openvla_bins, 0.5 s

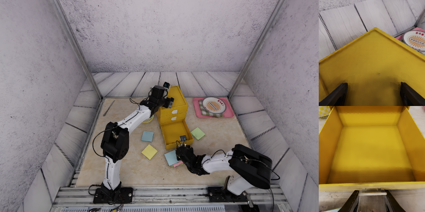R 139 266 888, -16 -21 96, 98 -15 13, 36. L 51 -55 912, 43 -25 87, 87 38 -32, 78. Camera 884, 0 -66 -75

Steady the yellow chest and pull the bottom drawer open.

129 129 125 128 128 128 207 128 128 128 128 128 128 227
